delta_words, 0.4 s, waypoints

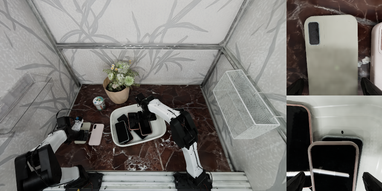R 8 795 411, -11 99 5, 97 10 20, 88. L -422 826 316, -2 94 35, 100 3 -3, 87. Camera 847, 0 78 62, 100 0 0

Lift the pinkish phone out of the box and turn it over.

R right 0 tipaway 0 open 1 L right 1 down 1 near 3 tipnear 1 open 1
